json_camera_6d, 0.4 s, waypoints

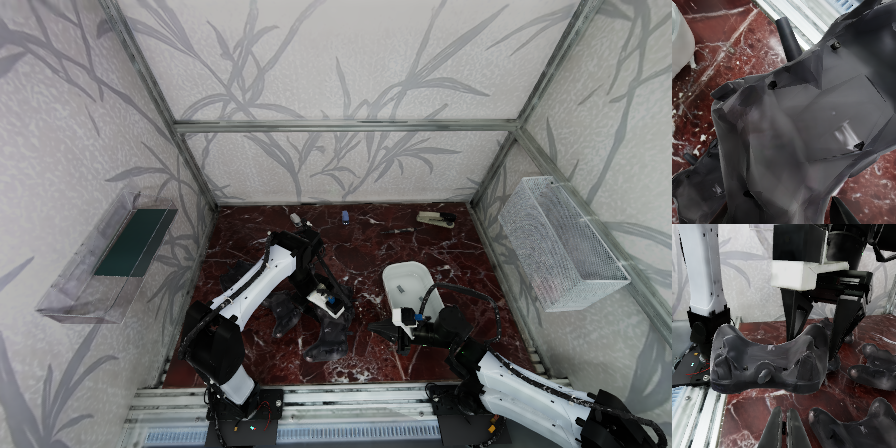R 93 263 697, -99 -7 13, 14 -78 61, 2. L -34 237 751, 41 79 45, -66 60 -45, 54. Camera 912, 0 -62 -79
{"right": {"position": [0.093, 0.263, 0.697], "rotation": [-0.062, -0.625, -0.779, 0.135, -0.778, 0.613], "gripper": 0.002}, "left": {"position": [-0.034, 0.237, 0.751], "rotation": [0.627, 0.114, -0.771, -0.661, 0.602, -0.449], "gripper": 0.054}}

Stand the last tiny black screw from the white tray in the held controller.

{"right": {"position": [0.079, 0.254, 0.691], "rotation": [0.043, -0.599, -0.799, 0.163, -0.785, 0.598], "gripper": 0.000}, "left": {"position": [-0.034, 0.237, 0.751], "rotation": [0.627, 0.114, -0.771, -0.661, 0.601, -0.449], "gripper": 0.012}}
